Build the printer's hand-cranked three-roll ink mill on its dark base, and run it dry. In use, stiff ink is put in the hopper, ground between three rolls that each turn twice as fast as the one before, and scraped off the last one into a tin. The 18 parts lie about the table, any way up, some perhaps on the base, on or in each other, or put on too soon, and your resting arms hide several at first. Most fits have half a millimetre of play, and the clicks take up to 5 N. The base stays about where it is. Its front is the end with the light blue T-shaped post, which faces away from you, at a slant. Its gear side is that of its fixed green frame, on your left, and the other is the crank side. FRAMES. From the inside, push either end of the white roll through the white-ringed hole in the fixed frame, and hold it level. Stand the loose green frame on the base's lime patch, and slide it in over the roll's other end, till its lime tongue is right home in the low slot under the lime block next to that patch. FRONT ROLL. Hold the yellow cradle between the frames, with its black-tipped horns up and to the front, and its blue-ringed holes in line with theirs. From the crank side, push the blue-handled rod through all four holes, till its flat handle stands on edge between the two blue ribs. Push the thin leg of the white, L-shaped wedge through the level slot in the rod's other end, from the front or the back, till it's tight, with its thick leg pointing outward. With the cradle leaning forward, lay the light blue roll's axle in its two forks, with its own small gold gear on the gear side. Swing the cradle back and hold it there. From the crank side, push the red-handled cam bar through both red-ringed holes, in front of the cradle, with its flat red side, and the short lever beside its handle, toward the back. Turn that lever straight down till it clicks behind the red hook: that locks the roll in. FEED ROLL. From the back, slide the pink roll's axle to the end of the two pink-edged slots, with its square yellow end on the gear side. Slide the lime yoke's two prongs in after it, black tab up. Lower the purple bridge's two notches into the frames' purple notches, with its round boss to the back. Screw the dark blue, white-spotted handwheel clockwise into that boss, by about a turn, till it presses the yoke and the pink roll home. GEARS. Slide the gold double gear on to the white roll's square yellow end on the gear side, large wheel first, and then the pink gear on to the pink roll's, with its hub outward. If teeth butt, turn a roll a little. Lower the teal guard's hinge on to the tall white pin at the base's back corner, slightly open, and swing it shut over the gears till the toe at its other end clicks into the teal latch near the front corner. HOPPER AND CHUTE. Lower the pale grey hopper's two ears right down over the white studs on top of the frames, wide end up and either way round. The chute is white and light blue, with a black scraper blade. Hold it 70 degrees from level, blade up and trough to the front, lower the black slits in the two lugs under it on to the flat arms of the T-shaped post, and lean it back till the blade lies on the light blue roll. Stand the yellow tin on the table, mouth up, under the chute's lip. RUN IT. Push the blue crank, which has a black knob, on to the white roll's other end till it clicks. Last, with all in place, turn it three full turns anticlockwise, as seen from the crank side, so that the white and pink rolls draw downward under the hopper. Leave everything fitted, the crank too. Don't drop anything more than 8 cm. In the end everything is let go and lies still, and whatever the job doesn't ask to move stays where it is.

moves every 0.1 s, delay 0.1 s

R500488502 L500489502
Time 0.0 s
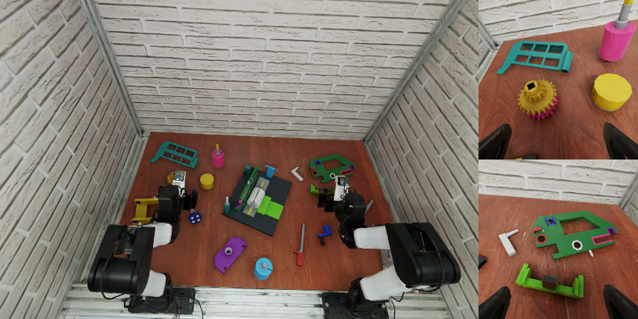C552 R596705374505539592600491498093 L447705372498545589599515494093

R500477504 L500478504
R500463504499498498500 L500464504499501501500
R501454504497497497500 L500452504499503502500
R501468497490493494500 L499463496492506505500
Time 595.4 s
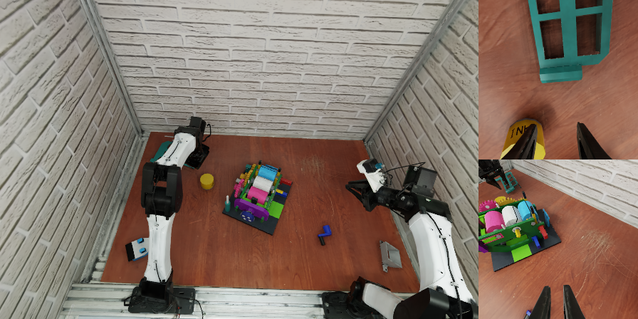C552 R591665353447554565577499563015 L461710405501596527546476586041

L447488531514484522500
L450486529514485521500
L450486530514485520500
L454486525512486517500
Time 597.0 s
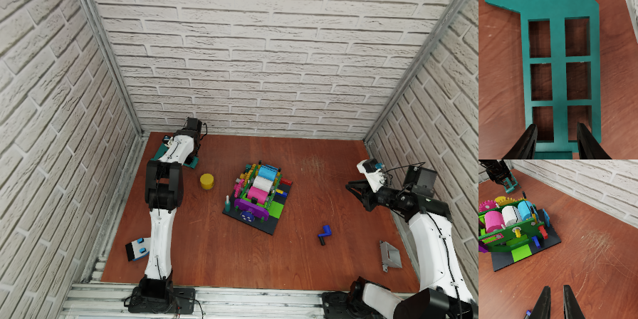C552 R591665353447554565577499563015 L443716419472588538539475589041

L474485510507493509500
L476486508506494508500
L482490506504495506500
L489492503503497505500
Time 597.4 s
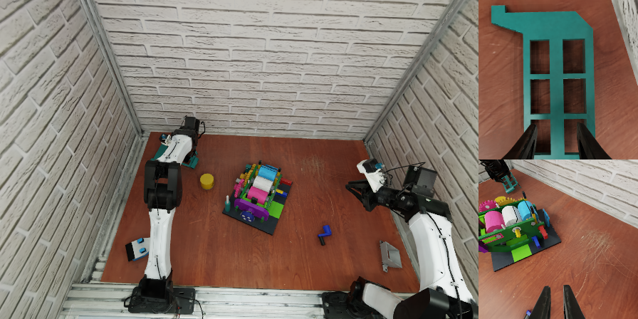C552 R591665353447554565577499563015 L439714421467585540537473589041

L496495502502498503500
hold
L502500498
L503501498
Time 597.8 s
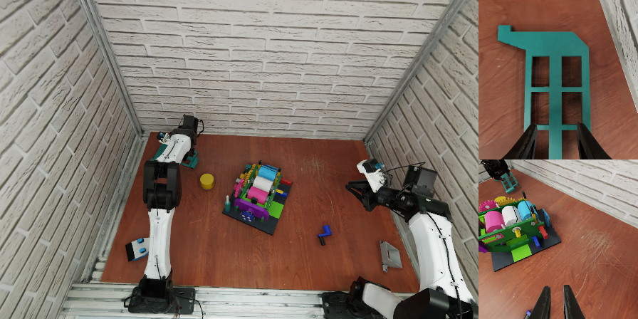C552 R591665353447554565577499563015 L436713422462583541536472589041

L503501498
L502501498
L501501498
L501501498
L501501498
L501501498
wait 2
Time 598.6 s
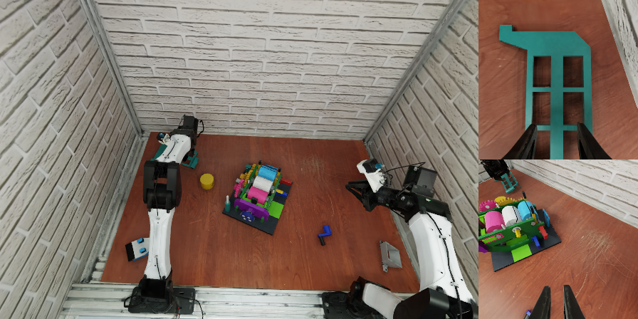C552 R591665353447554565577499563015 L436713421462583541535472589041

hold
L501498500
L501498500
L497507505
L494515509
L493520511
L491523513
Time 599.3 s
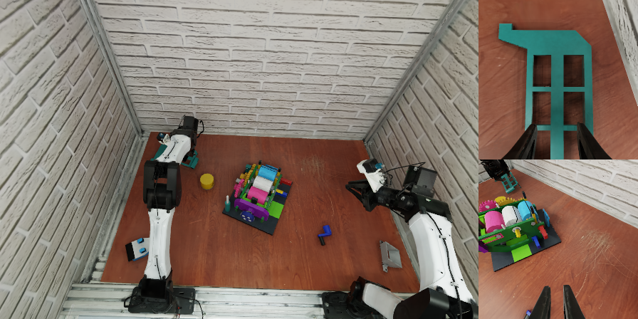C552 R591665353447554565577499563015 L436714422462583541535472589041

L491521512
L491515512
L494508511
L496504510
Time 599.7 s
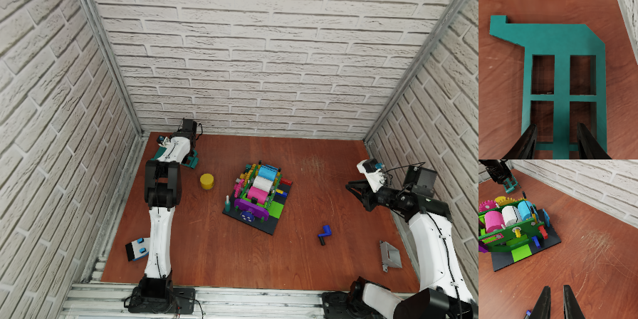C552 R591665353447554565577499563015 L434720423462584540534473590041

L497504508
L497505507
L497505506
L497506506
